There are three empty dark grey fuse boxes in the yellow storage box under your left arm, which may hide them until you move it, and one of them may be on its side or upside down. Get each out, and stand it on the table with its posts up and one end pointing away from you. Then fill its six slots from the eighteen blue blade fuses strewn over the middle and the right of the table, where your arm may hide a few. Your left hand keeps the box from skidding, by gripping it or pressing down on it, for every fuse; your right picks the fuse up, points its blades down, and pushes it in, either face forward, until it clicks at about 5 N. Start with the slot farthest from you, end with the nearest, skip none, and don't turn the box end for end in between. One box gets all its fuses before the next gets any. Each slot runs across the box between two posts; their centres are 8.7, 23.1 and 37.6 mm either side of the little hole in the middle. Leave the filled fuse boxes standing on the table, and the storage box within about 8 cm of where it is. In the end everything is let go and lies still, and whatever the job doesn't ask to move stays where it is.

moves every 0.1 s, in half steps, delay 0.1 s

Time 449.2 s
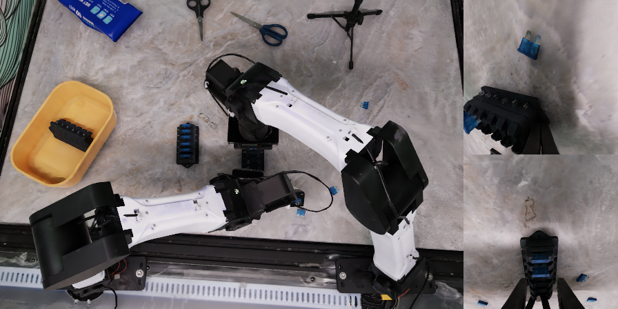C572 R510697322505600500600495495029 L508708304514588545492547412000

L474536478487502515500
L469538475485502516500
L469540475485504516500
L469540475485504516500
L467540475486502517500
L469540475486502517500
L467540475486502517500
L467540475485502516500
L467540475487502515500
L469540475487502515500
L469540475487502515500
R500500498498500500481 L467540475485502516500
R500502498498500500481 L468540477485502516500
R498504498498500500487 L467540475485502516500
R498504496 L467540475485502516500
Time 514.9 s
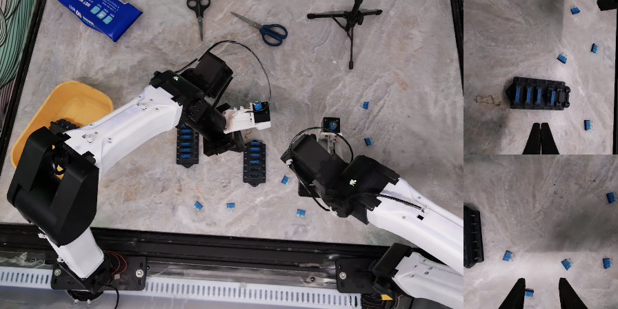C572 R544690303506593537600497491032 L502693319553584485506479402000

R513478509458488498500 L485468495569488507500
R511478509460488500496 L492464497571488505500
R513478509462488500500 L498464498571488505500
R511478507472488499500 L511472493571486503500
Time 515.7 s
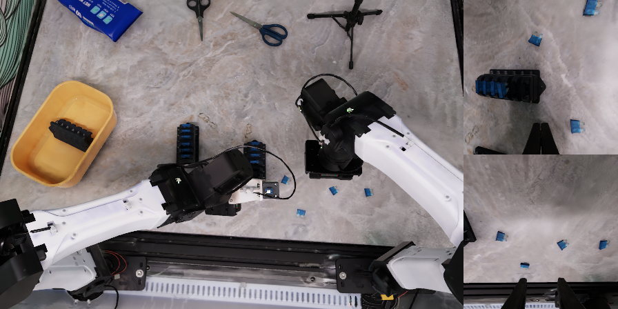C572 R546689303502600495600497494029 L502698299538587530498533406000

R508480519512494495500 L526468522549478487500
R506480521512494495500 L526476524545478486500
R508484521511496493500 L520482520535480488500
R510488515509496493500 L518492518525486489500
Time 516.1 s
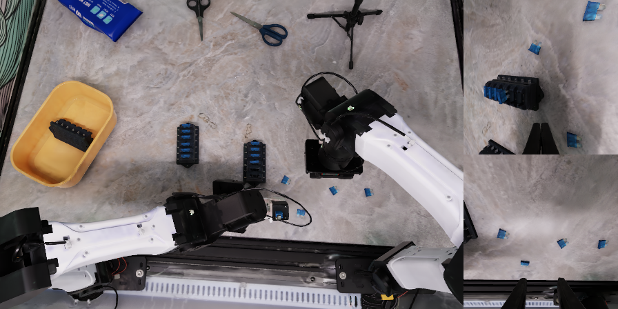C572 R545688304502600496600497496029 L505699296536580548500551414000

R507494509506498495500 L517488532521486486500
R504498504 L517490534517486484500
L515492531515488486500
L515488531513490485500
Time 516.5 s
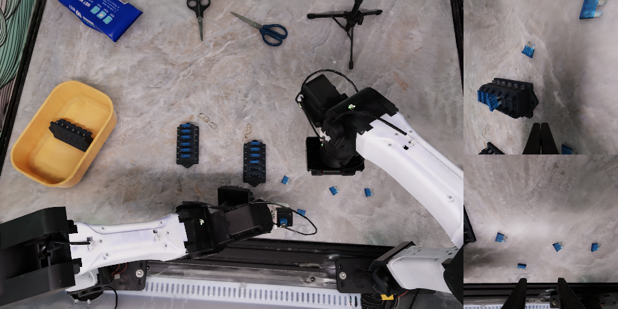C572 R547687305505600499600495498029 L507703296534578552500556417000

L515486531511490485500
L513482529511492485500
L511484529511492487500
L511484527511492487500
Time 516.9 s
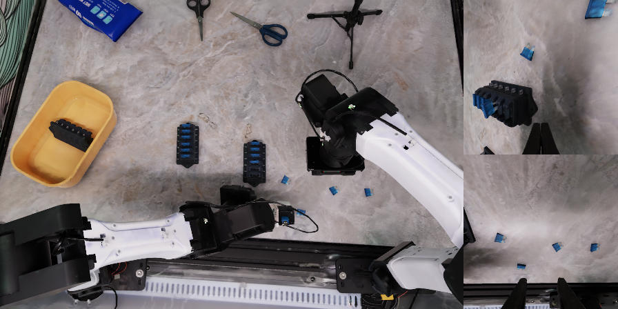C572 R547687305505600499600495498029 L508705297535577553502556417000

L509486527509494489500
L507484525509494489500
L506478523509494489500
L508476521509494489500
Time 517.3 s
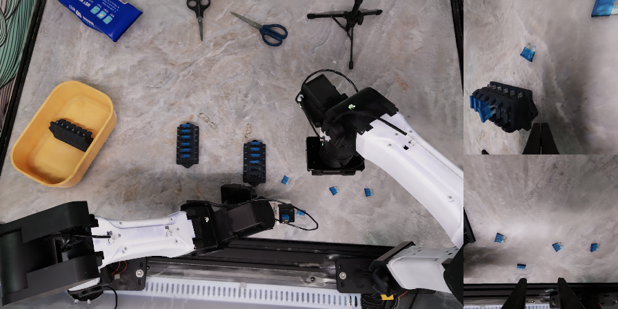C572 R547687305505600499600495498029 L508706299535577554503557418000

L508476519509494489500
L508476519509494489500
L508476519509494489500
L504478518507494491500
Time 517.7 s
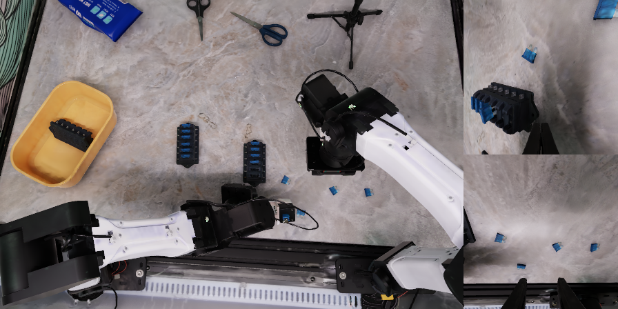C572 R547687305505600499600495498029 L509706299536576555504557418000

L501482514507496493500
L501486508506498495500
L502486504
L504488502
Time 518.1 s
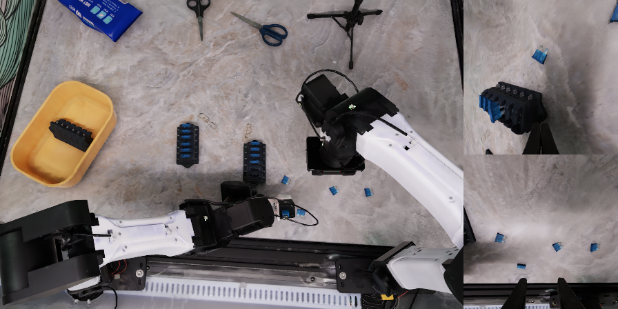C572 R547687305505600499600495498029 L509705301536574557507559420000

L502492500
L502496500
hold
hold
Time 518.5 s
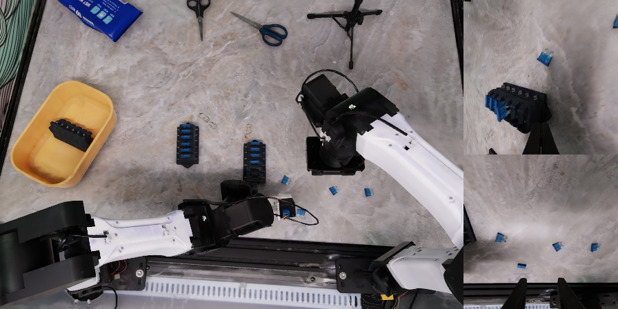C572 R547687305505600499600495498029 L509703301537572558508560420000

hold
R486498503 L502500502
R472498505 L503500506502498498500
R447504511 L505502510
R427514511 L505502512504496498500
R423524510496502496500 L505504514504496498500
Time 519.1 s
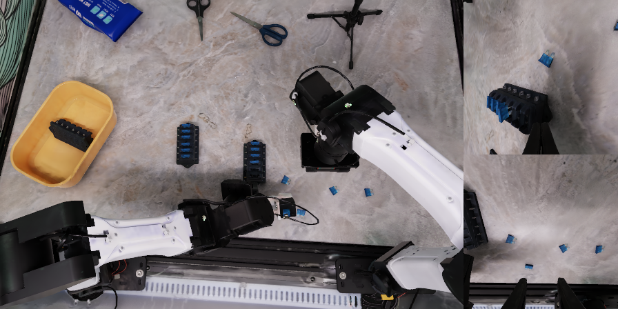C572 R542685307503600502600497498029 L509703302538572559508561421000

R421528512496504496500 L503508512
R421528514498506496500 L503512512502496500500
R415530516498506496500 L501516510
R439528510496506496500 L499518506
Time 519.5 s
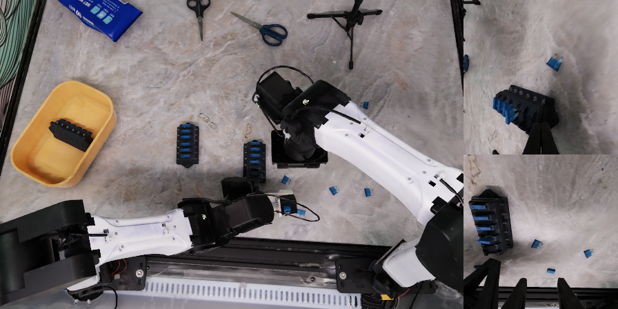C572 R528687309504600501600496499029 L510702303539570561511562422000

R443532512496506496500 L498520504
R439536512496504496500 L498522504500496504500
R439536512495504494500 L496524502499498506500
R448540505495502494500 L494528503499498508500
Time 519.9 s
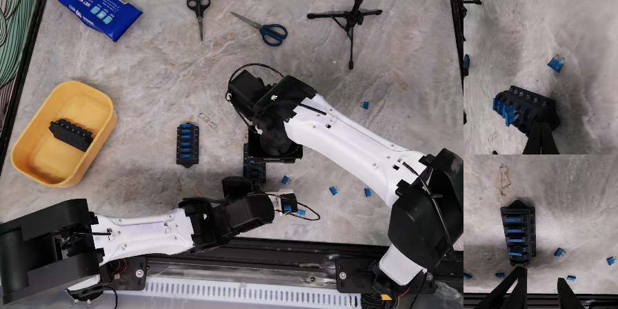C572 R518690313503600501600497498029 L510703304538569561511562423000

R464540504495502494500 L494526501499498508500
R480538504497502494500 L494528501497498508500
R486538501497502494500 L494530501497498508500
R492534499497502494500 L494528499497498508500
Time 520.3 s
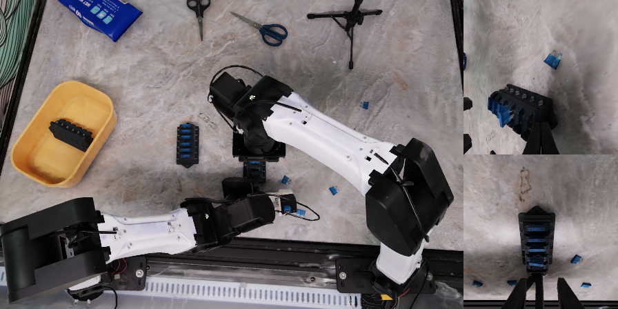C572 R512693314503600501600497497029 L510704304536570561510562422000

R494532497497500494500 L494528499497498508500
R498528496495500494500 L496524500499498506500
R499526494495500494500 L496520500
R499526494495500492500 L498518500
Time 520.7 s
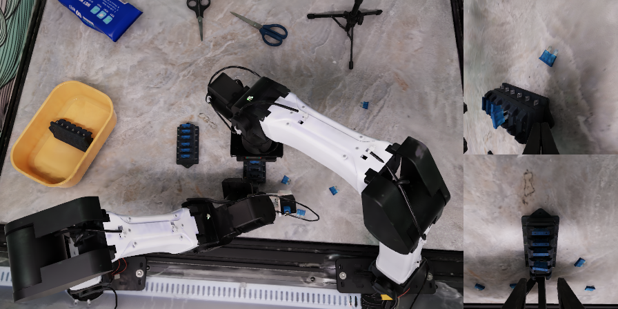C572 R511694315502600501600498497029 L509706304535571561509562422000

R499526494495500492500 L498516500
R499526494495500492500 L498516500
R501520494497500494500 L498516500
R502510496 L491522495495500507500
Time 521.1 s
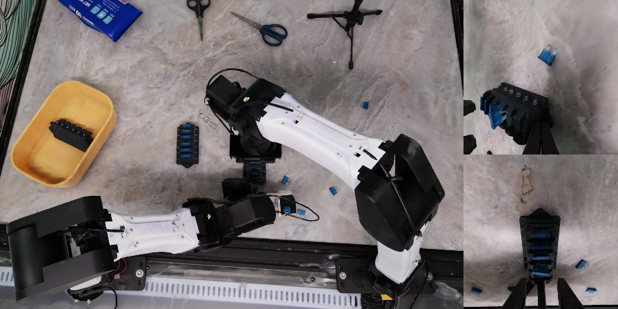C572 R511696314505600500600495497029 L509707304534571561509562422000

L487524491493500509500
R504502500 L487524489493502509500
R506502499 L481530486491502513500
R504502500 L476536484489502515500
R504502498 L472540483488502517500
R504502498 L470542481488502517500
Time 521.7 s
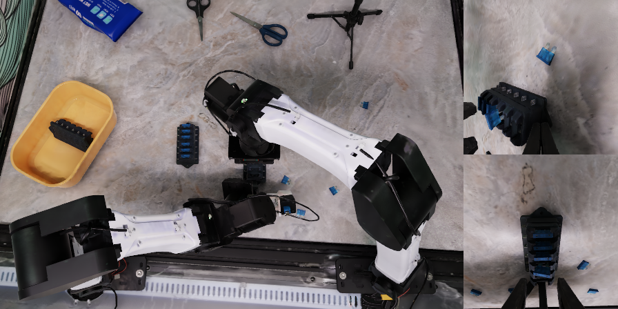C572 R510697314505600500600495496029 L509707304534571561509562422000

R504502498 L466548477486504519500
L463552475484504522500
L459556474484504524500
L459554474484504524500
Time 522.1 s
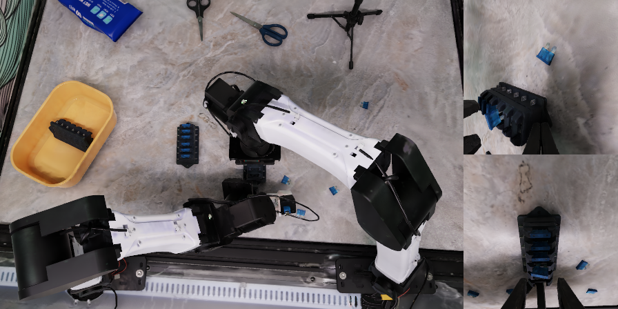C572 R511697314506600500600494497029 L509707304534571561509562422000

L459554474484504524500
L459552476484504524500
L459552476484504524500
L459552476484504524500
L461552476484504524500
L459552476484504524500
L459552476484504524500
L459552476484504524500
R498500500498500502481 L459552474484504524500
R496500498498500502481 L459552474484504524500
R496502498498500502487 L459552476484504524500
R494506499 L459552476484504524500
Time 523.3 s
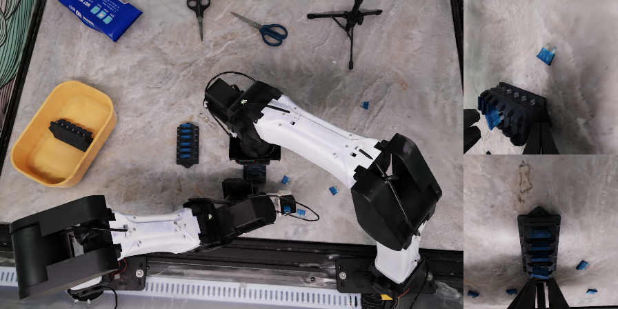C572 R511697314506600500600494497010 L509707304534571561509562422000

R496508496496498500500 L459552476484504524500
R496510496 L459552476484504524500
R497512494 L459552476484504524500
R497514494494500499500 L459552474484504524500
R499522492492500497500 L459552474484504524500
R503530490491500495500 L459552476484504524500
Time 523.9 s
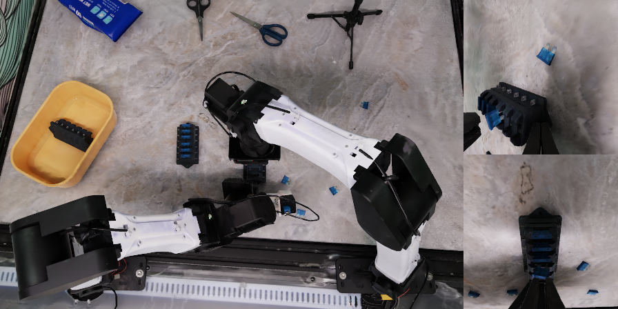C572 R511698314505600500600495497005 L509707304534571561509562422000

R510550483487500491500 L459552476484504524500
R516560478483500488500 L459552476484504524500
R514560479483500488500 L459554474484504524500
R520570474480500484500 L459552476484504524500
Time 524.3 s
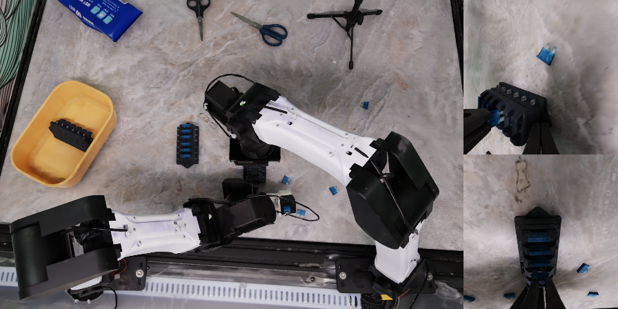C572 R511700314507600499600493497005 L509707304534571561509562422000

R523578470478500482500 L459552476484504524500
R527584467476500480500 L459552476484504524500
R529590465476500480500 L459552476484504524500
R530594463474500478500 L459552476484504524500
R530594463474500478500 L459552474484504524500
R532596461474500478500 L459552474484504524500
R536602458474500476500 L459552476484504524500
R538606456471500475500 L459552476484504524500
R540608456471500475500 L459552476484504524500
R540606456471500475500 L459552474484504524500
R538602456472500477500 L459552474484504524500
R538600456472500477500 L459552474484504524500
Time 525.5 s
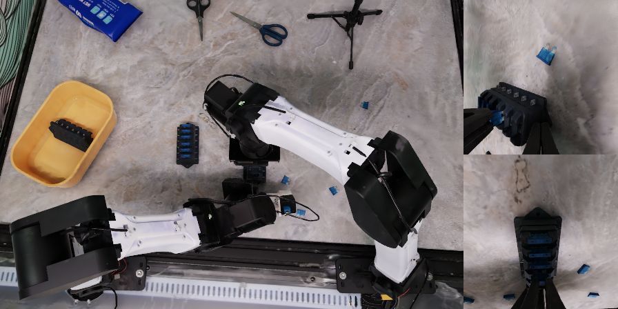C572 R511701314507600498600493497005 L509707304534571561509562422000

R536596458474500476500 L459552476484504524500
R500500500500500500500 L459552476484504524500
R500500500 L459552474484504524500
R502502500 L459552474484504524500
R502504498 L459552476484504524500
L459552476484504524500
R500492502502500502500 L459552474484504524500
R498480504504500504500 L459552476484504524500
R508456499504498502500 L459552474484504524500
R518432496502494502500 L459552476484504524500
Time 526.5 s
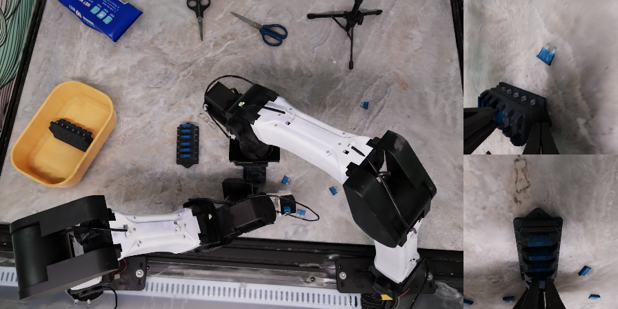C572 R511701314507600498600493497005 L509707304534571561509562422000

R526428497498482498500 L459552476484504524500
R532434501493472495500 L459552474484504524500
R535456511491458493500 L459552476484504524500
R544472518489450491500 L459552476484504524500
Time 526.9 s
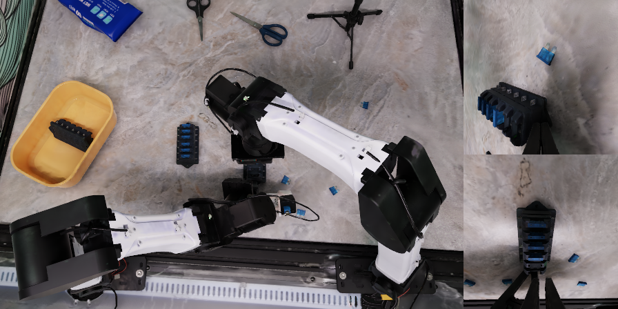C572 R513693313507600498600493504005 L509707304534571561509562422000

R549482527491444491500 L472528483489502513500
R551488531491440491500 L485504489494502505500
R559496532489438491500 L498480498500500496500
R564500534489438491500 L508460503503500488500
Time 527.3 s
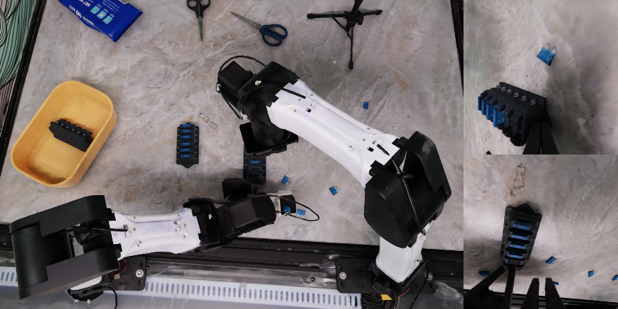C572 R520691317511599497596490528005 L509707304534571561509562422000

R572504537489436493509 L506452499504500483500
R576508535489436493509 L501450494506500481500
R583512530487434491511 L492442483506500477500
R583512530489434493507 L485434475506500475500
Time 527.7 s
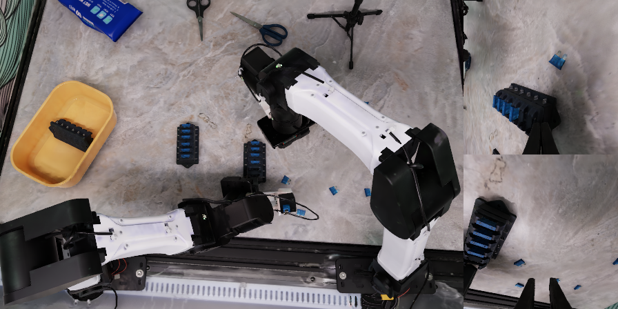C572 R530692323515599496584489553015 L509702304538568563513563424000

R584510532491434495510 L486432485494502479500
R584508532492434497507 L488438497482502484500
R583504530494434499509 L483462512465504489500
R581504530496434498506 L478476520451506495500
